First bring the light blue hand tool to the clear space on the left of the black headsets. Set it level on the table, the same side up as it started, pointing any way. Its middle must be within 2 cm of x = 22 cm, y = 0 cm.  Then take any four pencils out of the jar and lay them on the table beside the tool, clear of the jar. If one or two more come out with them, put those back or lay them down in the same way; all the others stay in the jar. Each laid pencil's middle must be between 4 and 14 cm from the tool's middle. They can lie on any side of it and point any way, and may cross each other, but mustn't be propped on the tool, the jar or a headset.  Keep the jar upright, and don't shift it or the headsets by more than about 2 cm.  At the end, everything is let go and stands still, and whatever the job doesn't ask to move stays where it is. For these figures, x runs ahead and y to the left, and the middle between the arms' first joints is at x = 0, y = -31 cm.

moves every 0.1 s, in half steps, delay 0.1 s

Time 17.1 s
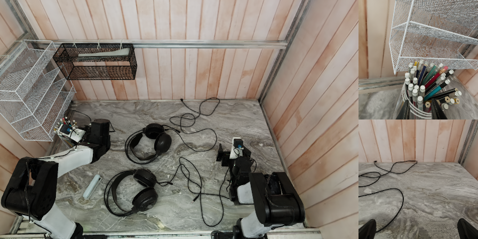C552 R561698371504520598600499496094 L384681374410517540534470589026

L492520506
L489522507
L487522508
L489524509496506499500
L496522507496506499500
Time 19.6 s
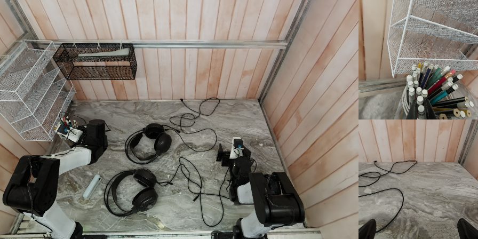C552 R561698371504520598600499496094 L381683375410517541535470589009

L498466485494500500500
L498448480
L498432480498500499500
L496414478
L496400480506498500500
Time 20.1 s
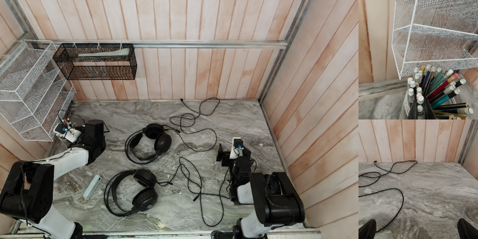C552 R561698371504520598600499496094 L380680372411520541536477590007

L496394478508498500500
L496392478508498500500
L496392474508498500500
L496392474508498500500
L496390472508498500500
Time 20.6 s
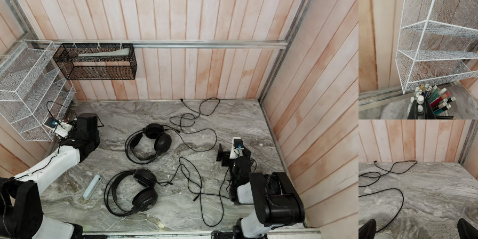C552 R561698371504520598600499496094 L380666368411519541536476590007

L494390471506498500500
L495394469506498500500
L495396469506498500500
L495398469508498500500
L496400472511498499500
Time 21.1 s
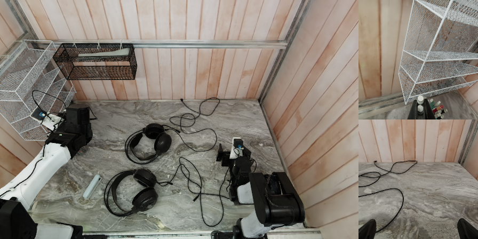C552 R561698371504520598600499496094 L379650364411519541536475590007

L497422476511498499500
L498444480510498501500
L498462485508498500500
L500468487510498501500
L499468489511498499500
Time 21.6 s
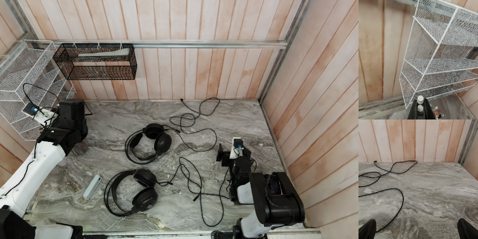C552 R561698371504520598600499496094 L379643362411519541536475590007

L499466489511498499500
L499468489511498499500
L500472492511498499500
L500484494508498500500
L499494497
